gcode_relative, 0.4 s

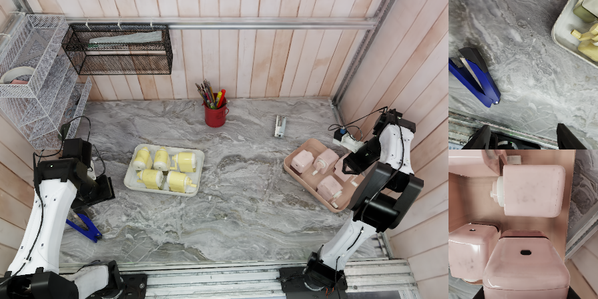R 326 -471 122, 12 13 -98, 58 -81 -4, 54. L 217 330 168, 17 6 -98, 34 -94 0, 66. Camera -125 -12 932, 55 -3 -83, -4 -100 1

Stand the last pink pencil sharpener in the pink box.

T1 G91 G1 X-0.2 Y-0.2 Z0.6 A0.0 B-0.5 C-0.2 S13.7
T2 G91 G1 X0.0 Y0.0 Z0.0 A0.0 B0.0 C0.0 S66.6
